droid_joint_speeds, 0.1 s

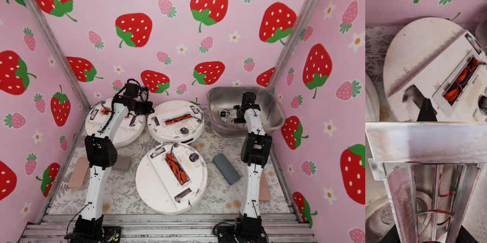R joints -8 150 140 -46 -5 -99, 629 -394 64, 57 0 -82, 82 1 57, 61. L joints -12 146 148 -55 24 -9, 587 113 150, 45 -51 -73, -30 -86 42, 0. Camera -132 -45 908, 65 -1 -76, -1 -100 1

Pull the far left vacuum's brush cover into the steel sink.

[0.00, -0.05, -0.09, 0.15, -0.02, -0.01, 0.20, 0.00, 0.00, 0.00, 0.00, 0.00, 0.00, 1.00]
